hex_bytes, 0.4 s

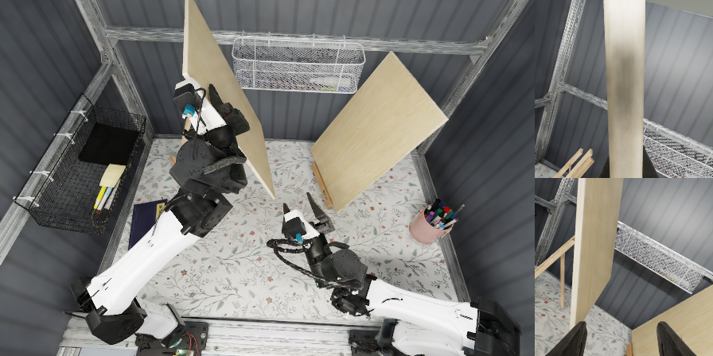R 77 607 345, -31 -17 94, 86 -47 20, 57. L -108 360 442, -26 -24 93, 92 -35 16, 9. Camera 953, 0 82 57, 100 -1 0

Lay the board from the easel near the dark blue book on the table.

7FF7EF7F580080080061A7D680A7FD7E47ED80AFFF
